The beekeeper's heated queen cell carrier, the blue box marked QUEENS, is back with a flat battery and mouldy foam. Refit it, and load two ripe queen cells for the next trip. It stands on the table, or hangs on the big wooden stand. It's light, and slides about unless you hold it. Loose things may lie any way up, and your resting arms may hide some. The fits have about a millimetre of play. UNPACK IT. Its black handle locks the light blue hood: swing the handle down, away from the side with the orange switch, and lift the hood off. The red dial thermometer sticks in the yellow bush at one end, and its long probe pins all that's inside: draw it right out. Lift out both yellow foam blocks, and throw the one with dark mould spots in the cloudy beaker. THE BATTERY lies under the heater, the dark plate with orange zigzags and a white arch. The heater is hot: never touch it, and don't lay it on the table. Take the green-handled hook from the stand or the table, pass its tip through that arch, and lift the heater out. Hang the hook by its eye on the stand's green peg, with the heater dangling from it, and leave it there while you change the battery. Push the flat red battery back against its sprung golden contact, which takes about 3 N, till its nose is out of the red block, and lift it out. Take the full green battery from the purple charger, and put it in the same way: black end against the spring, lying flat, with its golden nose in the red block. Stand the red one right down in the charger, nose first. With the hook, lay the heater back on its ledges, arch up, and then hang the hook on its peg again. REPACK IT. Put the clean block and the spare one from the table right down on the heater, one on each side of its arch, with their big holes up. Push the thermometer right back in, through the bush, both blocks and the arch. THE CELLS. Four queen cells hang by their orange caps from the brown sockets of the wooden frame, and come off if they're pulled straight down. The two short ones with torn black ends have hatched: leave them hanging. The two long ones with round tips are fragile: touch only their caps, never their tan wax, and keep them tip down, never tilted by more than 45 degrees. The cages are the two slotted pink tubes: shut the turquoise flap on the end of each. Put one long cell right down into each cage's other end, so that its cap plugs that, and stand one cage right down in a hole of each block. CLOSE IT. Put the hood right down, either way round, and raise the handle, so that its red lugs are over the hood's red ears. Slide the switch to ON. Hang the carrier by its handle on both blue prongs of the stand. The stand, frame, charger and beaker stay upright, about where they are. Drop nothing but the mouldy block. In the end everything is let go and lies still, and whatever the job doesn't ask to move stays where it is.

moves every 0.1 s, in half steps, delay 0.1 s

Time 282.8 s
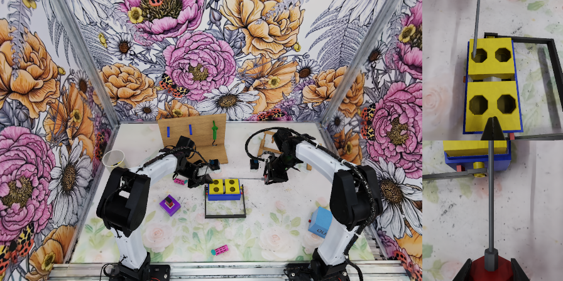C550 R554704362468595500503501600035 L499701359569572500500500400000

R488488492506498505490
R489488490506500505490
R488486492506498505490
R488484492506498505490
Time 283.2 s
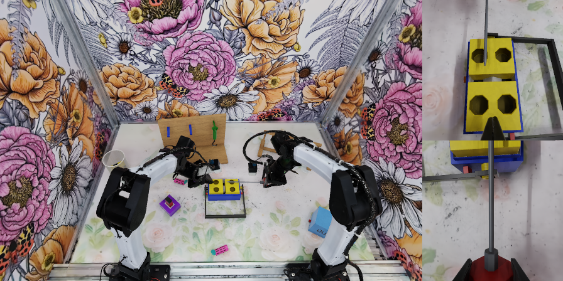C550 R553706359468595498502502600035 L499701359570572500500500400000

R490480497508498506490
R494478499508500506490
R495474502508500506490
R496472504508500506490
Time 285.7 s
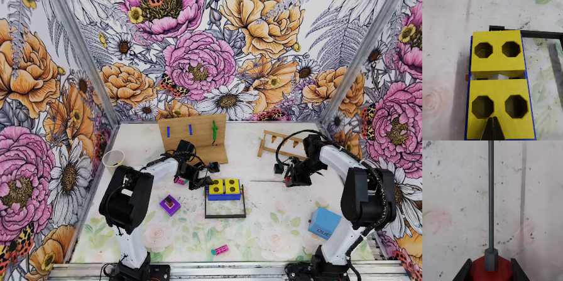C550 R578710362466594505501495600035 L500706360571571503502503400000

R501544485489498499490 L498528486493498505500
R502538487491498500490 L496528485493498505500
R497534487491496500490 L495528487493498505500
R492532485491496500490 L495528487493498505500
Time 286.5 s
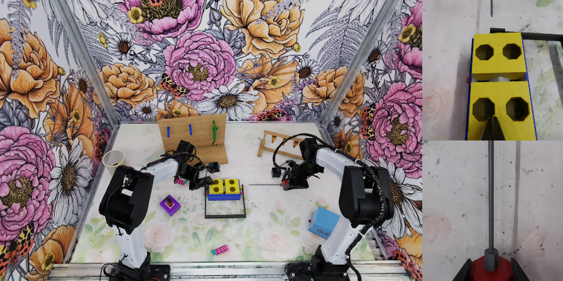C550 R576714361466594503499496600035 L501706360572569504502504400000

R502524487491500500490 L494526486492498507500
R502524487491500500490 L492526485491500509500
R503524486489500499490 L492526485491500509500
R502520487491500500490 L492526485491500509500
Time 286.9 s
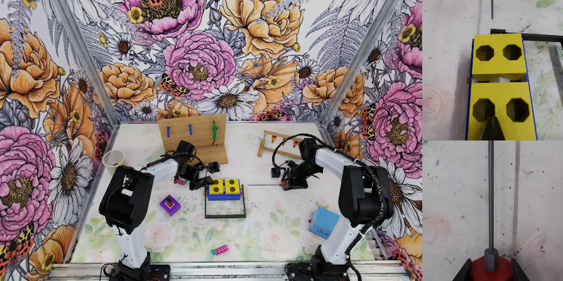C550 R576715361466594503498497600035 L501706360572569504502504400000

R502512492 L492526485491500509500
R503504495 L492526485491500509500
L492526485491500509500
L492526485491500509500
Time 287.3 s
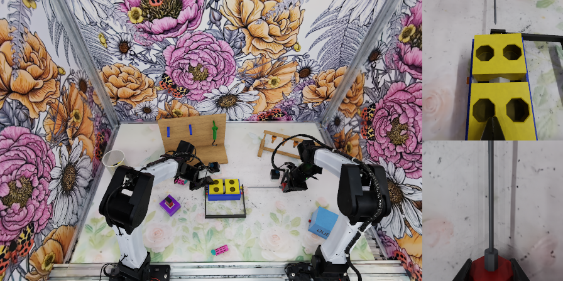C550 R576717360466594500498500600036 L501706360572569504502504400000

L492526485491500509500
L492526485491500509500
L492526485491500509500
L492526485491500509500
L492526485491500509500
L492526485493500510500
L492526485493500510500
L492526485491500509500
L492526485491500509500
R491500500 L492526485491500509500
R484498501500502500490 L492526485491500509500
R479498501 L492526485491500509500
R477498502500500500490 L492526485491500509500
R482498505 L492526485491500509500
R490496506 L492526485491500509500
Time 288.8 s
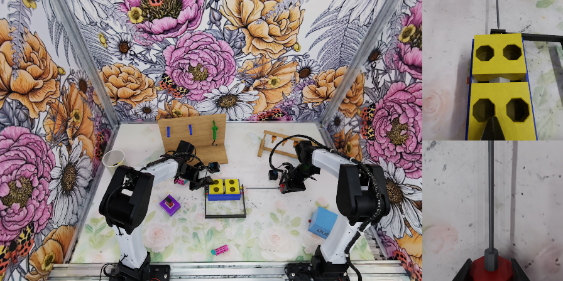C550 R574717359466594498498501600036 L501706360572569504502504400000

R494496508 L492526485491500509500
R495496506 L492526485491500509500
R495496506 L492526485491500509500
R494496508 L492526485491500509500
R494496508 L492526485491500509500
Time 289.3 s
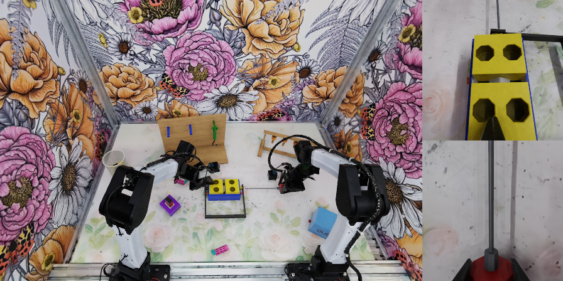C550 R573717359466594498498501600036 L501706360572569504502504400000

R492496507 L492526485493500510500
R494496508 L492526485493500510500
R496496507 L492526485491500509500
R499496506 L492526485491500509500
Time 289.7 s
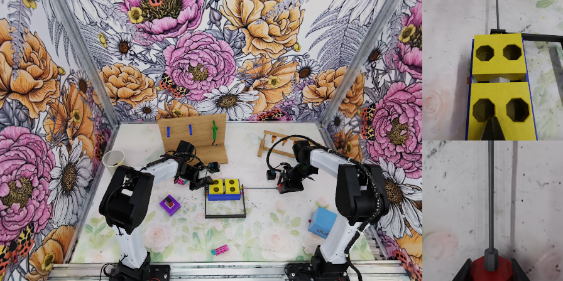C550 R572717359466594498498502600036 L501706360572569504502504400000

R501496507 L492526485491500509500
R501496507 L492526485491500509500
R500496504 L492526485491500509500
R497496505 L492526485491500509500
R496496504 L492526485491500509500
R496498504 L492526485491500509500
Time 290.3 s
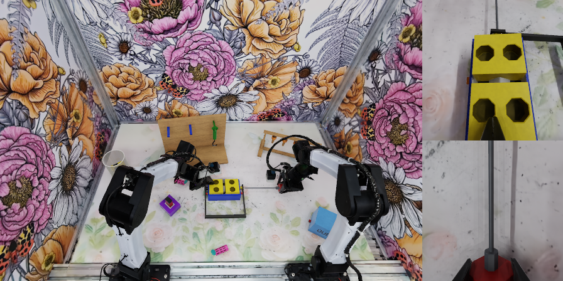C550 R572717359466594499498501600036 L501706360572569504502504400000

R496496503 L492526485491500509500
R498496504 L492526485491500509500
R499496502 L492526485491500509500
R496496503 L492526485491500509500
R492498503502502501490 L492526485491500509500
R487496503 L492526485491500509500
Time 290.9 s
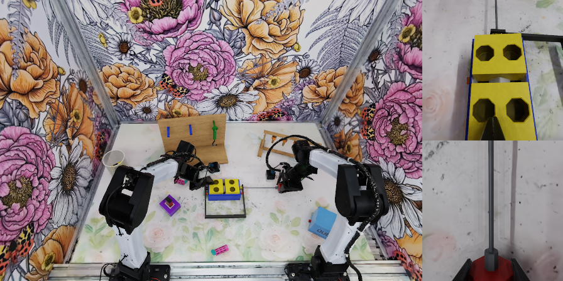C550 R571717359466594499499501600036 L501706360572569504502504400000

R484496501503500499490 L492526485491500509500
R488498501 L492526485493500510500
R495498502 L492526485493500510500
L492526485491500509500
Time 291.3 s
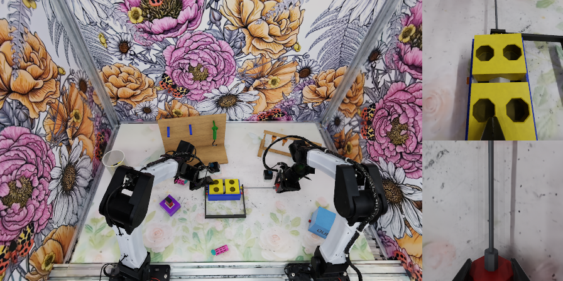C550 R569717360466594499498501600036 L501706360572569504502504400000

R503498499 L492526485491500509500
R503496499 L492526485491500509500
R503496499 L492526485491500509500
R503498499 L492526485491500509500
L492526485491500509500
L492526485491500509500
L492526485491500509500
L492526485491500509500
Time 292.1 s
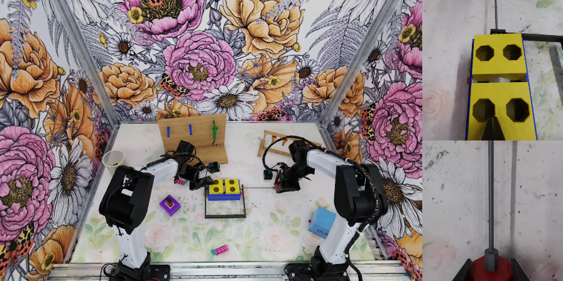C550 R569717359466594499498500600036 L501706360572569504502504400000

L492526485491500509500
L492526485491500509500
L492526485491500509500
R495498502499502502507 L492526485491500509500
R488496501 L492526485491500509500
R480494504 L492526485493500510500
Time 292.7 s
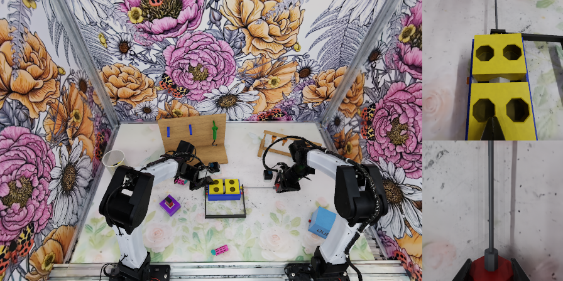C550 R569717359466594499499500600036 L501706360572569504502504400000

R471494504499504502500 L492526485491500509500
R462494504 L492526485491500509500
R456492507502504501500 L492526485491500509500
R449494508 L492526485491500509500
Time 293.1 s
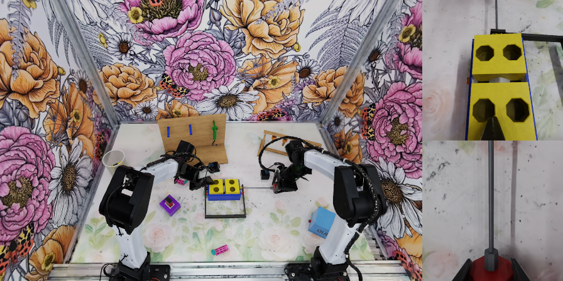C550 R566717359466594499500501600036 L501706360572569504502504400000

R443494507 L492526485491500509500
R438494508 L492526485491500509500
R438494508 L492526485491500509500
R445494508 L492526485491500509500
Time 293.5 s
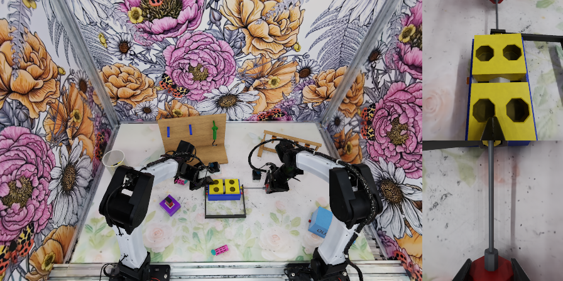C550 R557717359466594500500500600036 L501706360572569504502504400000

R451496509 L492526485493500510500
R448498510 L492526485493500510500
R442500509 L492526485491500509500
R437500511 L492526485491500509500
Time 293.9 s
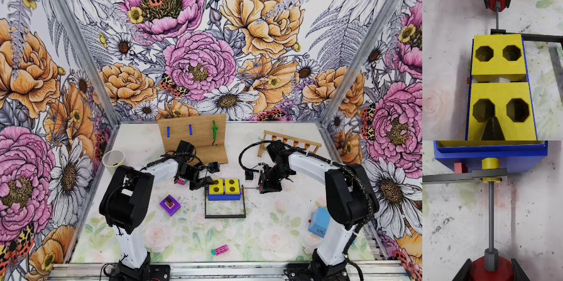C550 R550716358468595501501500600036 L501706360573569504502504400000

R437502509499498506500 L492526485491500509500
R441504511499498506500 L491524487494498508500
R454504511498498508500 L491524487493498510500
R459504511499498506500 L491524487493498510500
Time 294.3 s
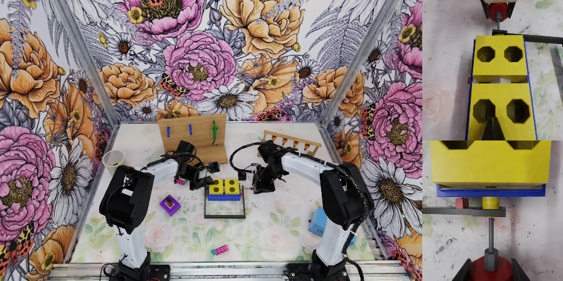C550 R544716358469595500501500600036 L501706360573568504502504400000

R461504512499498506500 L491524487493498510500
R459504511499498506500 L491524487493498510500
R459504511499498506500 L491524487493498510500
R459504511499496506500 L491524487493498510500
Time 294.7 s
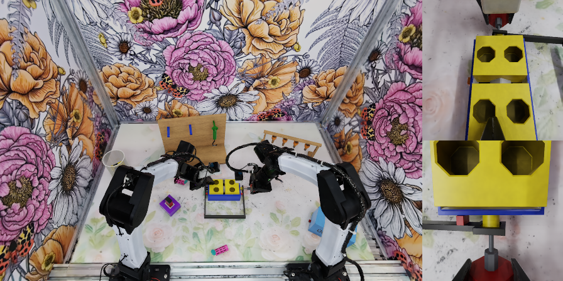C550 R541716358469595500501500600036 L501706360573568504502504400000

R462504510499496506500 L491524487493498510500
R463504511499496506500 L491524487493498510500
R471504510499496506500 L491524487493498510500
R475504510500496504500 L491524487493498510500
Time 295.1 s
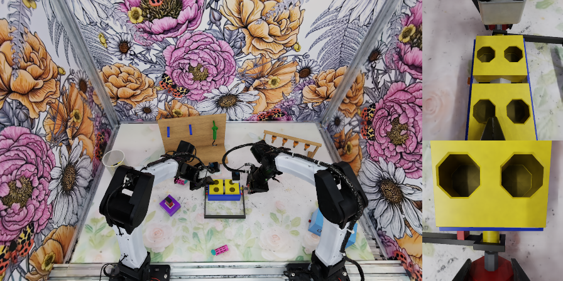C550 R538716358468595500500500600036 L501706360573568504502504400000

R478504509500496504500 L491524487493498510500
R478504509500496504500 L491524487493498510500
R478504509500496504500 L491524487493498510500
R479504510500496504500 L491524487493498510500
R482504509502496505500 L491524487493498510500
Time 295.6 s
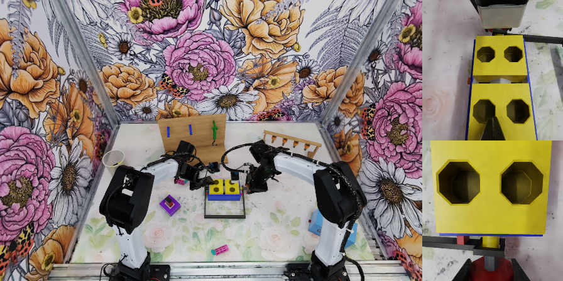C550 R537716358468595499500501600036 L501706360573568504502504400000

R482504509502498505500 L491524487493498510500
R484504510504498506500 L491524487493498510500
R484502510504498506500 L491524487493498510500
R484502510504498506500 L491524487493498510500
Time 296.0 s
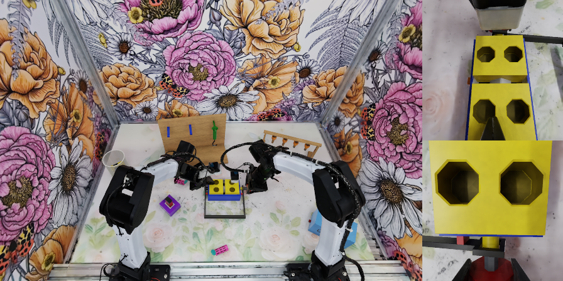C550 R537716358469595498500502600036 L501706360573568504502504400000

R485502508504498506500 L491524487493498510500
R485502508504498506500 L491524487493498510500
R485502508504498506500 L491524487493498510500
R485502508504498506500 L491524487493498510500
R485502508504498506500 L491524487493498510500
R485502508504498506500 L491524487493498510500
R493502505504500506490 L491524487493498510500
R503502504504504506490 L491524487493498510500
R501502503504504506516 L491524487493498510500
R501502503504504506516 L491524487493498510500
R504502502503502504512 L491524487493498510500
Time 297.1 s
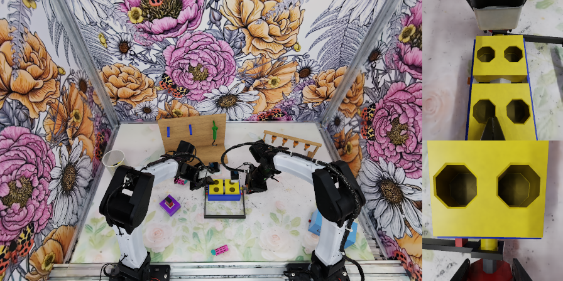C550 R536716359466594500500500600044 L501706360573568504502504400000

R519506489497504496500 L491524487493498510500
R521508488496504494500 L491524487493498510500
R524508487497504492500 L491524487493498510500
R546492480494504490500 L486508482490498511500
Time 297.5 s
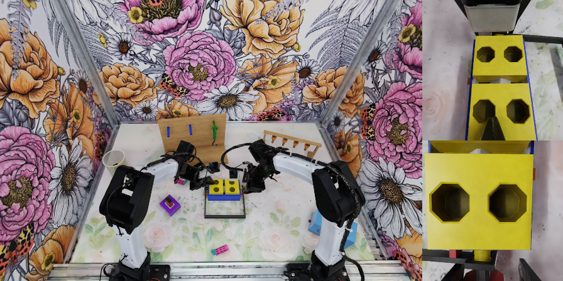C550 R534716360463593501500499600050 L501706360573568504502504400000

R567476473489504490500 L479494479486498511500
R556448485495504493500 L480476481488498510500
R539428497500502496500 L481460484491498509500
R518442495 L463452471495496506500
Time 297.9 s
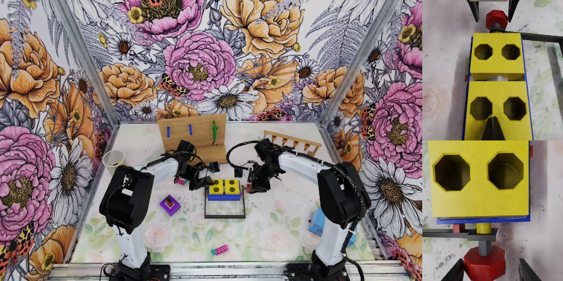C550 R540713359464593501504500600050 L500706359571571502502500400000

R511460496 L443446456498494504500
R513482487 L447446458501494498500
R514488485498496495500 L444438464507492495500
R512488488 L446432469511494492500
